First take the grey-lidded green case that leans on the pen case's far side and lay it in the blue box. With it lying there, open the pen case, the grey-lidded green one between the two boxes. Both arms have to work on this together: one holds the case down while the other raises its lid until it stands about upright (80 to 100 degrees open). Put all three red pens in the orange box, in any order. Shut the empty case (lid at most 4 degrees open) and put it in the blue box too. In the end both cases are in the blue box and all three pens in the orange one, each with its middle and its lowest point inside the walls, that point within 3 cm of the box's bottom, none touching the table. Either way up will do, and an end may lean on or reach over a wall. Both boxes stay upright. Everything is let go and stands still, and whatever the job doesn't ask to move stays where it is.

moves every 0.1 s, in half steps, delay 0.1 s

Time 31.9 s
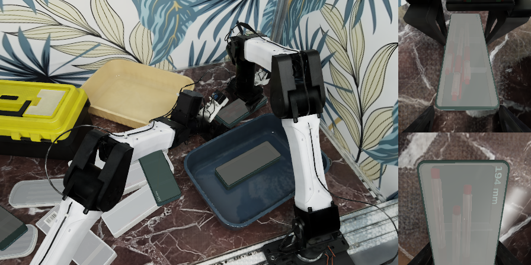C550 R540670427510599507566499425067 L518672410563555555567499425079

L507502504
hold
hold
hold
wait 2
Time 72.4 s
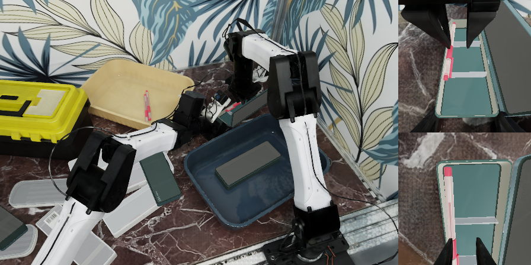C550 R538668428511599507564498423028 L520673410564553556566500425067

R506508495502500501483
R511506491500500500491
R519504479
R520502477
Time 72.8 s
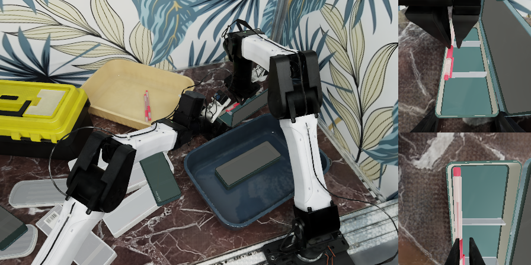C550 R537668429510599511565502424012 L520673410564553556566500425067

R521502473492500498500
R519496472492500498500
R519492472490500497500
R518474476490500497500
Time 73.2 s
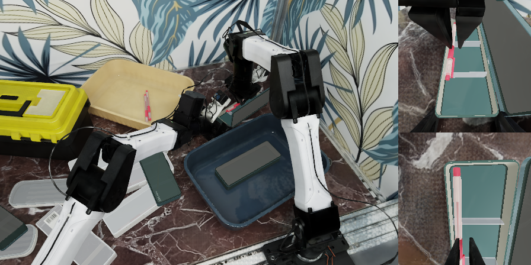C550 R537668429510599512565503424012 L520673410564553556566500425067

R517456478490500499500
R511458485492500500516
R504464501498500499516
R500478508500500500509
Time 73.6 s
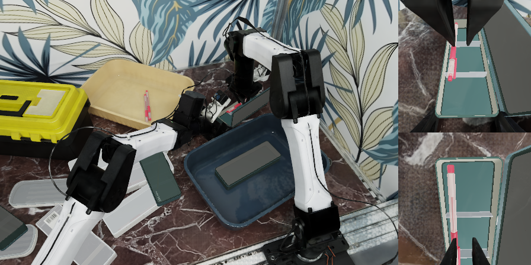C550 R538665426511599508565499424023 L520673410564553556566500425067

R500494508
R502506507
R503512505
R503506505
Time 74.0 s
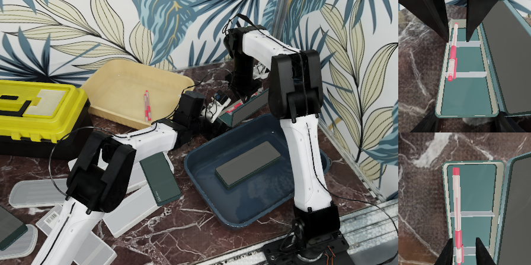C550 R538665427511599508565499424027 L520673410564553556566500425067

R502498507
R502492507
R502492507
R502492507
R502492507
R502492507
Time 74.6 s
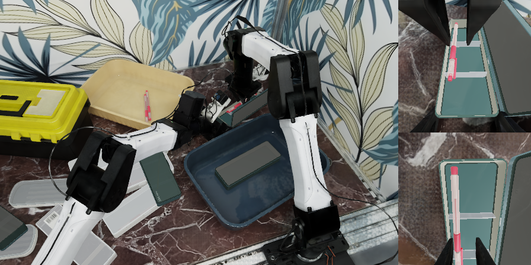C550 R538666427511599507565498424027 L520673410564553556566500425067

R503494505
R503498503
hold
hold
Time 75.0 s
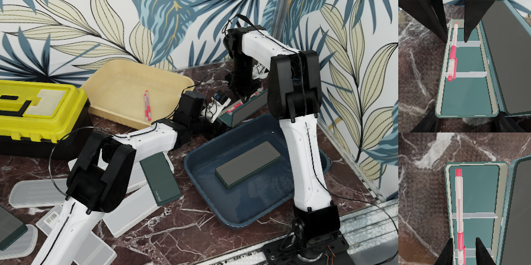C550 R538665428511599508565500424027 L520673410564553556566500425067

hold
R499500502500498500488
R498498508500498500488
R498500508500498500493
R499504504
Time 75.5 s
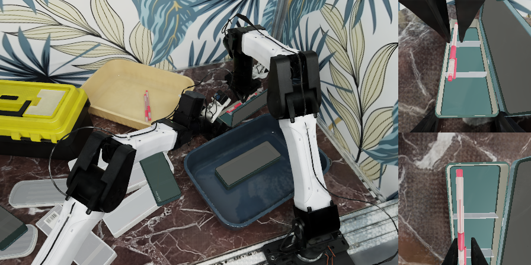C550 R537664429511599509565500424016 L520673410564553556566500425067

R501512496
R501516496
R501522496
R501526496
R501524496
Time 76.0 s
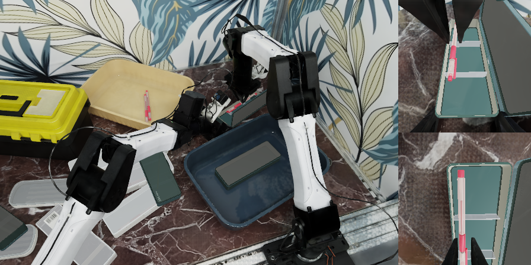C550 R537665429511599508565499424016 L520673410564553556566500425067

R501524498
R500526500
R500526500
R500522500
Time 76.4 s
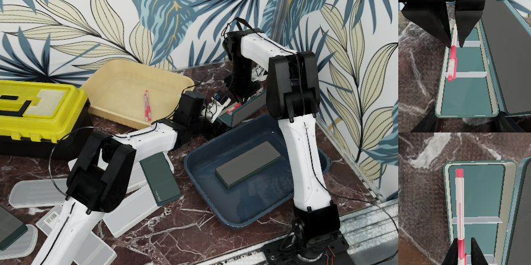C550 R537668429511599508565499424016 L520673410564553556566500425067

R501516498
R501512498
R501512496
R501512496
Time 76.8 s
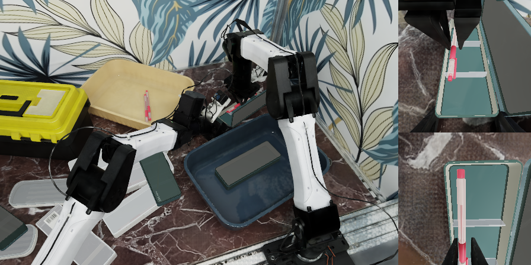C550 R537669429511599508565499424016 L520673410564553556566500425067

R501508496
hold
hold
hold
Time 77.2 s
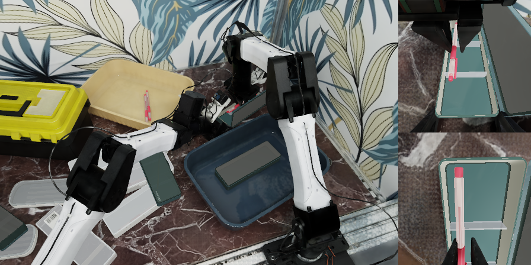C550 R537670429511599507565498424016 L520673410564553556566500425067

hold
hold
R500496500499500502489
R500498500499500502489
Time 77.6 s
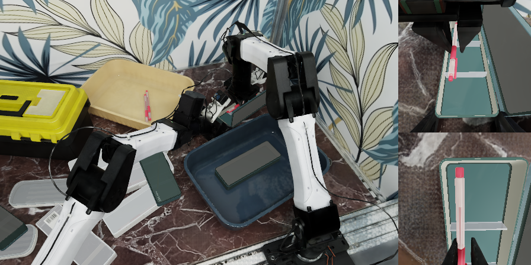C550 R537670429511599507565498424013 L520673410564553556566500425067

hold
hold
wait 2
R496464505
R491428508503500503500
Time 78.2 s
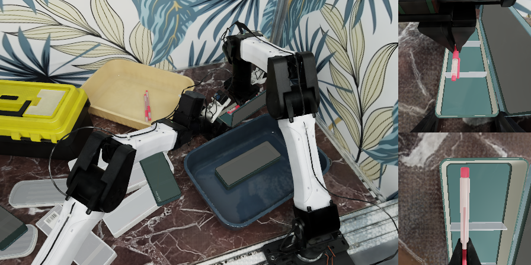C550 R537670429511599507566498424006 L520673410564553556566500425067

R466408529513494510500
R446414540518490516500
R433436540519486519500
R428458536517484520500
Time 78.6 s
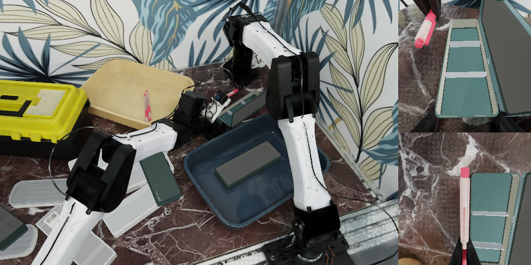C550 R534655436505598519566511426006 L520673410564553556566500425067

R427478527513484519500
R443492520508488513500
R451492522509490511500
R455488524511492512500
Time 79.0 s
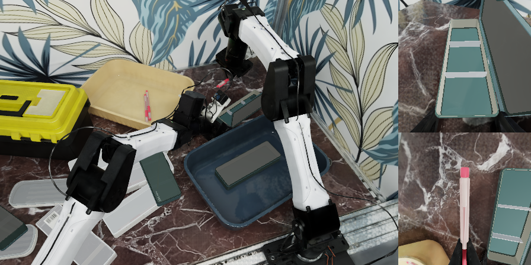C550 R526650440497597526569521431006 L520673410564553556566500425067

R454486526513492512500
R456486520512490510500
R458488520512492510500
R462488522510492509500
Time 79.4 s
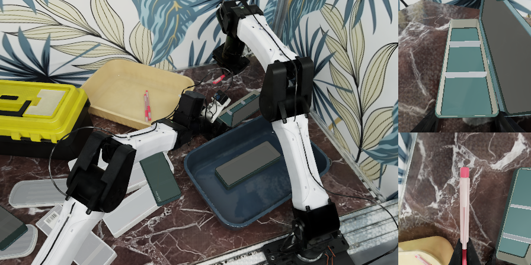C550 R523648443492595530570527433006 L520673410564553556566500425067

R464492520510492507500
R465494518508492507500
R467496511506492506500
R467494511506494506500
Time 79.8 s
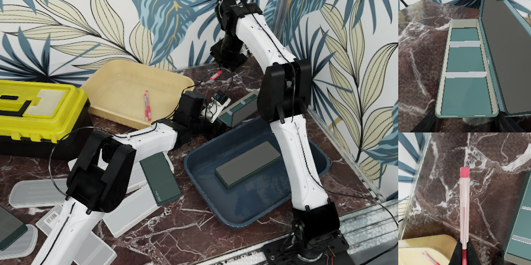C550 R521647445489594534570531436006 L520673410564553556566500425067

R473498506505494506500
R475498507505496504500
R477500505503496503500
R479500506503496503500
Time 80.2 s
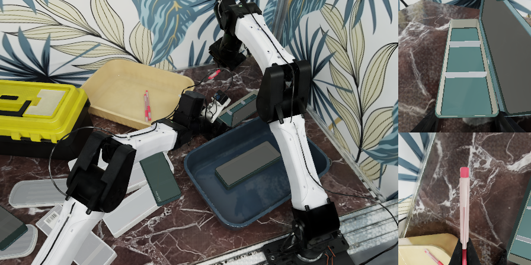C550 R519646446488593534570533437006 L520673410564553556566500425067

R479500506
R481504500
R484504499
R487502500
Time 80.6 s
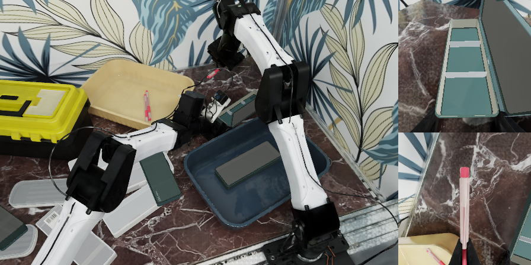C550 R518646446487593535570534438006 L520673410564553556566500425067

R495502503
R499502504
hold
R501496503
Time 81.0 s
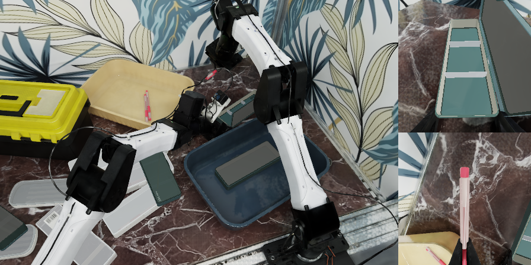C550 R517647446486593535571534438006 L520673410564553556566500425067

R501496503
R501496503
R502496501
hold
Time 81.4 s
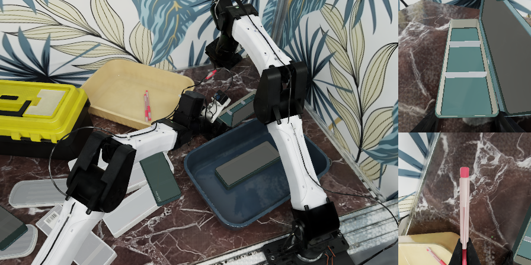C550 R516647447486593535571534438006 L520673410564553556566500425067

hold
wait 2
R503496499
R502494501
R502494501
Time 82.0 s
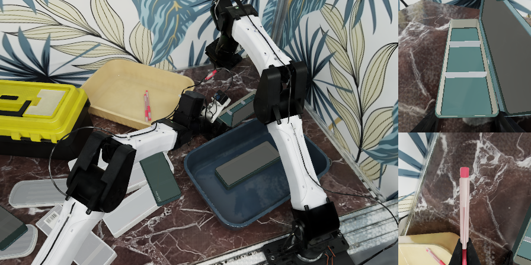C550 R516647447486593535571534438006 L520673410564553556566500425067

R502494501
R502494501
R500494500
R473492487501498504500
R445494476502494507500
R421494465501492511500
R427480473505492510500
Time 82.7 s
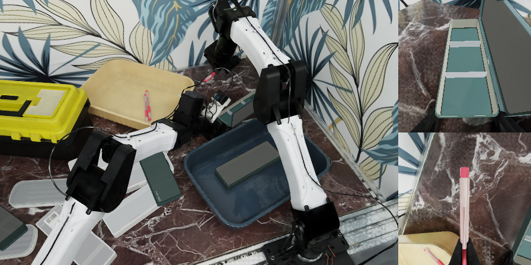C550 R514649444486593532572532439006 L520673410564553556566500425067

R422464480510494514500
R426462481510496516500
R419466472507496517500
R434472477506498514500
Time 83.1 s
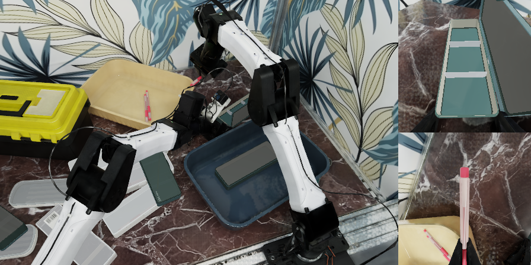C550 R502649440480592533574536443006 L520673410564553556566500425067

R429474474506496514500
R427472473506496514500
R417470470506496514500
R434470477506496514500
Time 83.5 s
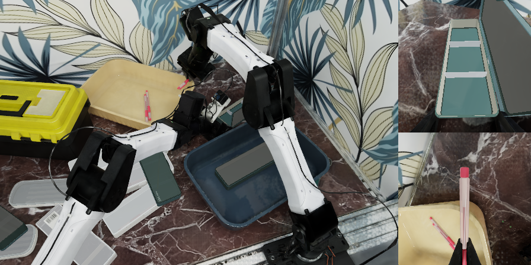C550 R492649436475591532575539446006 L520673410564553556566500425067

R428470475506496514500
R427470477505496516500
R419470472505496516500
R429472478506496514500
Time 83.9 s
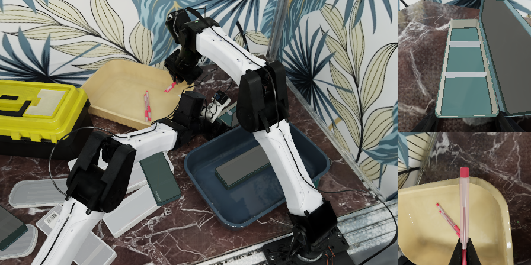C550 R482647431470590532575543450006 L520673410564553556566500425067

R427492477502496513500
R427516477499498510500
R423530478499498510500
R431566480494498505500
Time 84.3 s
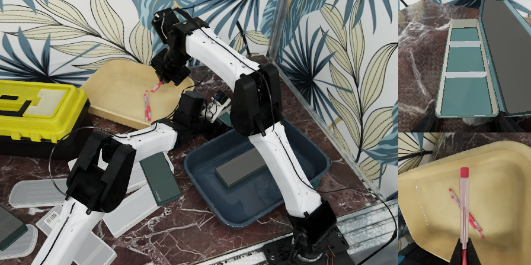C550 R471644427464587533574548454006 L520673410564553556566500425067

R448592484490498499500
R467602492489500496500
R480588498490502497500
R484572499494502500500
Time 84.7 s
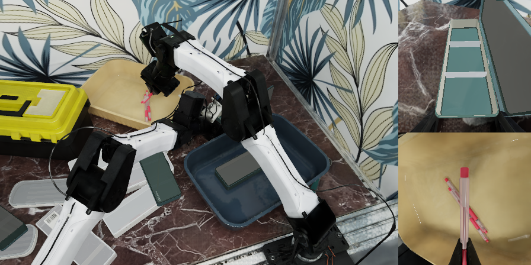C550 R464654424464589529576546454006 L520673410564553556566500425067

R484562497
R485562495494502500500
R487556496
R485550495
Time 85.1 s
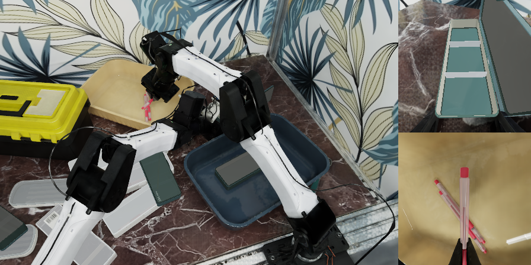C550 R464660425464589528576545453006 L520673410564553556566500425067

R487550494
R488554492494502498500
R488552490494500498500
R488554490494500498500
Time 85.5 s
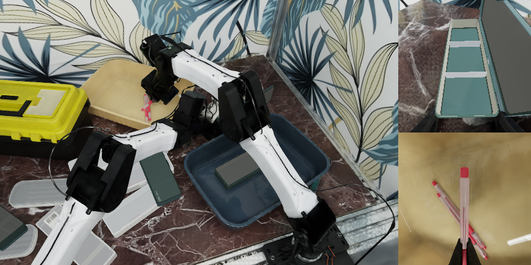C550 R463662425464589528575545453006 L520673410564553556566500425067

R490548491494500498500
R493544489494500498500
R493542489494502498500
R493540489494502498500
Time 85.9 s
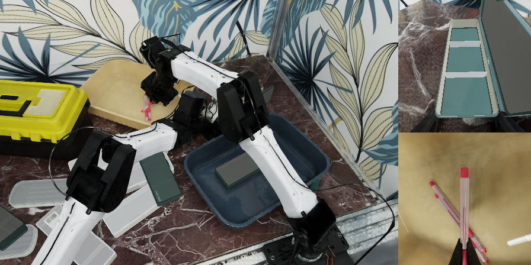C550 R463664425464589528576545453006 L520673410564553556566500425067

R493536489494500498500
R493536489494500498500
R495534490495500496500
R496526492
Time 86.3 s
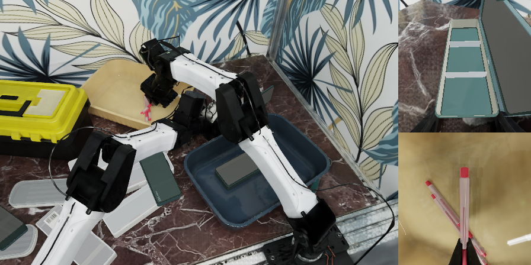C550 R462666425464589527576545452006 L520673410564553556566500425067

R499512496
hold
R503490503
R501490504
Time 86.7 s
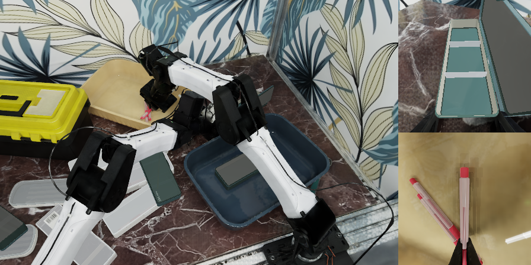C550 R462670423465590525576543451006 L520673410564553556566500425067

R501490504
R501490503
R501490504
R501490504
R501490503
R501490503
R501490503
R501490503
R501490503
R501492503
R501490503
R501492503
R501492503
R501492503502500501516
R501492503502500501516
R499492502501500503511
R499492502
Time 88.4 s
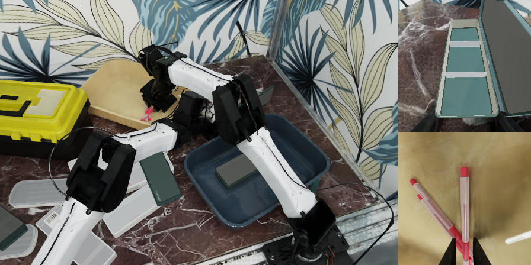C550 R462670423465590525576543451021 L520673410564553556566500425067

R499492502
R498496499
R506460500
R515424500502502501500
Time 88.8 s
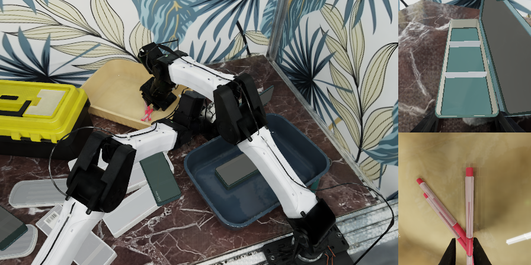C550 R462668424465590526576544452021 L520673410564553556566500425067

R532386504504502501500
R550360509509504505500
R577362516508506502500
R595378517507506498500
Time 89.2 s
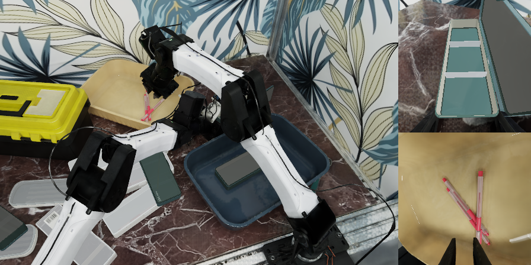C550 R465651425462588530574548453021 L520673410564553556566500425067

R600432516499506491493
R597478511494506486493
R594502508491506482500
R567514500490502484500
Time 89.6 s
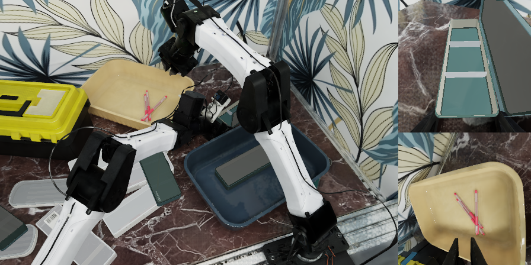C550 R480635429464586536571550450015 L520673410564553556566500425067

R568516502490502484500
R573518506490504484500
R587516510490506484500
R575514509492504487500
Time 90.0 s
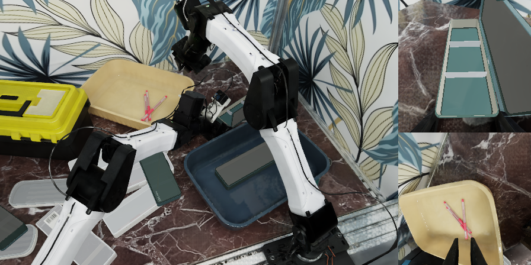C550 R490636431470589534572544446015 L520673410564553556566500425067

R577514507492504485494
R578516505490504484494
R588518507489506482500
R568516502490504486500
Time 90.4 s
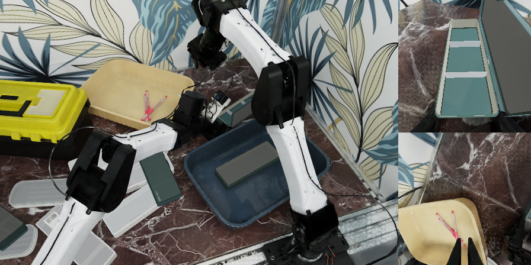C550 R502636434477592533572539442009 L520673410564553556566500425067

R576516505490506484500
R577518501489506482500
R588520500487506481500
R570520499488504484500
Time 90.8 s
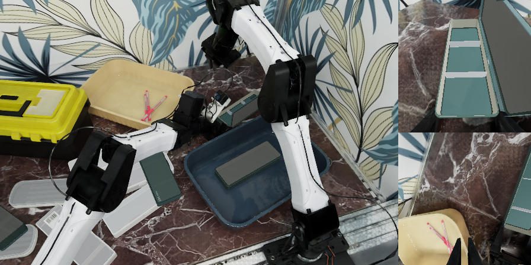C550 R514636435483594531571533438009 L520673410564553556566500425067

R573530487485508481500
R575536473480510477500
R585540464477512474500
R565528468481508479500
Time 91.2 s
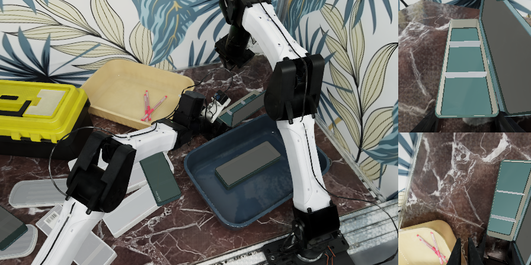C550 R525638435492596527570524433009 L520673410564553556566500425067

R571520461481510479500
R573518454481510479500
R581522442477512478500
R564518455483508482500
